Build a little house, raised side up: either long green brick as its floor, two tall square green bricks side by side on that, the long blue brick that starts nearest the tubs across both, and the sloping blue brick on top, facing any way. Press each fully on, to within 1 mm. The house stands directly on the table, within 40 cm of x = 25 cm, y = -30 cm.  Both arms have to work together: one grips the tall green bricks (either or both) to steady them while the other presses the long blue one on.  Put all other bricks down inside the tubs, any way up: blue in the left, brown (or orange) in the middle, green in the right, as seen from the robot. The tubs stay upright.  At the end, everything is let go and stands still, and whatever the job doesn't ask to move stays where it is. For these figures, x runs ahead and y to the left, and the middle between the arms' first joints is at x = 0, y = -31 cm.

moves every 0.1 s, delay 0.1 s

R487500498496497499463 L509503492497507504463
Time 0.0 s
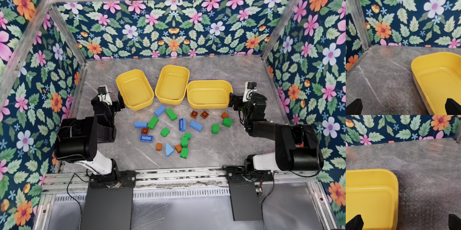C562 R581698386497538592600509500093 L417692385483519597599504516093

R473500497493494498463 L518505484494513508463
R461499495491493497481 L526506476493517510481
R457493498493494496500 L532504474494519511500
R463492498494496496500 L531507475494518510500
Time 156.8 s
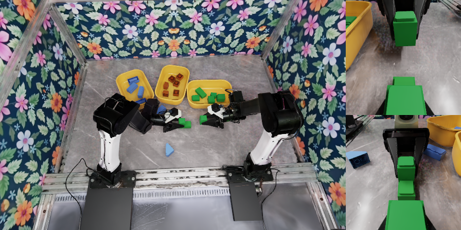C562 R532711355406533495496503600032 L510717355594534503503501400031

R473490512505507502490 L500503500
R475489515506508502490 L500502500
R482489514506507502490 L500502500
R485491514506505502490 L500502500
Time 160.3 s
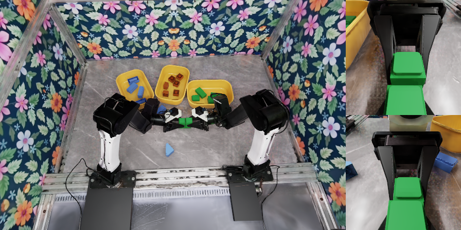C562 R515715355406534498498502600032 L510717355594534502502501400031

hold
hold
hold
hold
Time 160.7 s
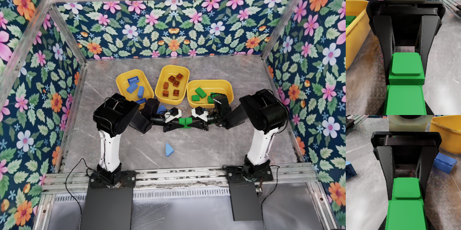C562 R515715355406533498498501600032 L510717355594534502502501400031

hold
hold
hold
hold
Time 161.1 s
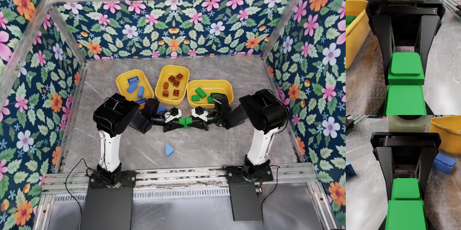C562 R515715355406533498498500600032 L510717355594534502502501400031

R500501500
R500501501
R500502501
R500503500
R501504500
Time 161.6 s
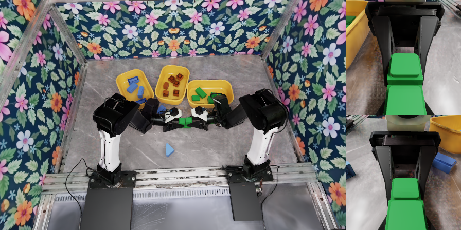C562 R514716355406533498498501600032 L510717355594534502502501400031

R501504499499500500490
R501503499
R501503499
R502503499
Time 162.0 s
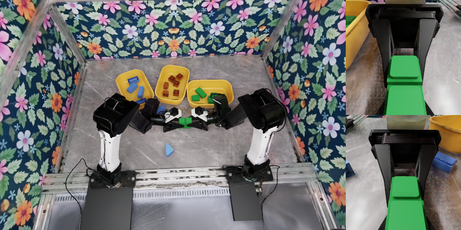C562 R514716355406533498498501600032 L510717355594534502502501400031

R502502499
R502502499
R502502499
R502502499
R501502499
R501502498
R501502498
R501502498
R500502498
R500502498
R501504499498501499490
R502506499498502498490
R502508499498502498490
R502509499498502498490
R502509499498502498490
R503509500498502497490
